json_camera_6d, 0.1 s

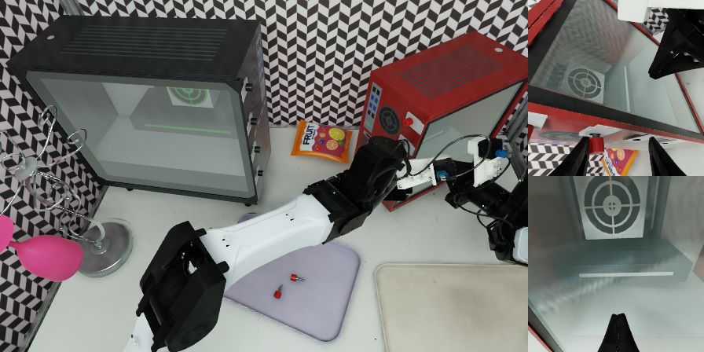R 386 -27 720, -45 -60 66, 89 -39 25, 0. L 269 -36 654, 64 -40 65, 31 91 26, 55. Camera 725, -8 -62 -78
{"right": {"position": [0.386, -0.027, 0.720], "rotation": [-0.108, -0.699, -0.707, 0.885, -0.392, 0.252], "gripper": 0.000}, "left": {"position": [0.269, -0.036, 0.654], "rotation": [0.699, -0.040, -0.714, 0.314, 0.914, 0.256], "gripper": 0.055}}

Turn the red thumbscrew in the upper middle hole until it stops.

{"right": {"position": [0.386, -0.027, 0.720], "rotation": [-0.109, -0.699, -0.707, 0.885, -0.391, 0.251], "gripper": 0.000}, "left": {"position": [0.252, -0.049, 0.646], "rotation": [0.525, -0.085, -0.847, 0.385, 0.911, 0.146], "gripper": 0.056}}
